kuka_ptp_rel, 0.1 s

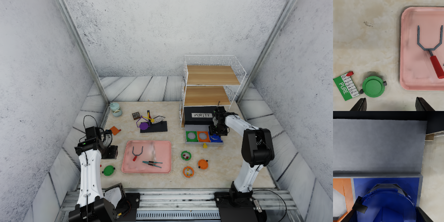R joints 5 107 76 -49 3 6, 381 -283 54, 17 -3 -98, -4 -100 2, 64. L joints 22 59 56 -69 7 20, 198 365 157, 32 0 -95, 0 -100 0, 56. Camera -135 56 890, 66 0 -75, -1 -100 0

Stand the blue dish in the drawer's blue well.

R: PTP_REL {A1 0.03, A2 -0.06, A3 0.12, A4 0.04, A5 0.10, A6 0.03}
R: GRIP(53.1)
